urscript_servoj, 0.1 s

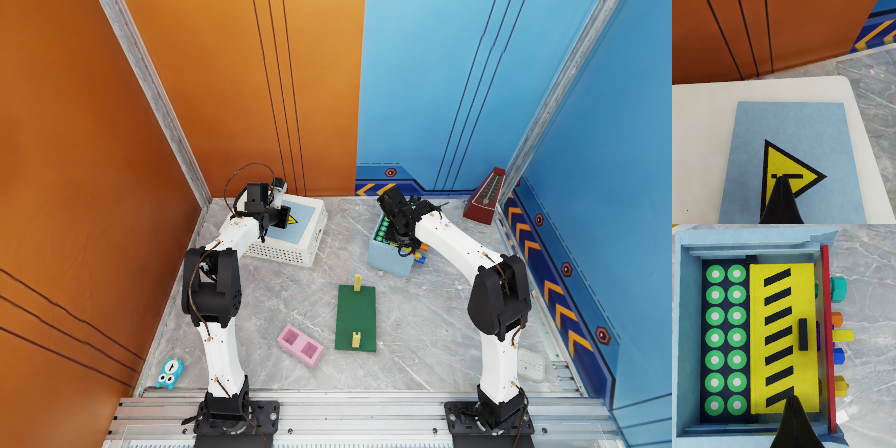R joints 27 118 105 -59 22 46, 443 -142 149, 45 -19 -87, -37 -93 2, 0. L joints -4 118 90 -14 12 9, 562 242 137, 72 -24 -65, -30 -95 1, 0. Camera -127 61 900, 64 0 -77, 0 -100 0
servoj([0.4795, 2.0590, 1.8370, -1.0285, 0.3826, 0.7955]) # right
rq_move(255) # right
servoj([-0.0622, 2.0646, 1.5743, -0.2503, 0.2014, 0.1602]) # left
rq_move(255) # left

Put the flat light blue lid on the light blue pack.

servoj([0.0175, 2.1493, 1.6765, -0.2917, 0.2570, 0.2309]) # left
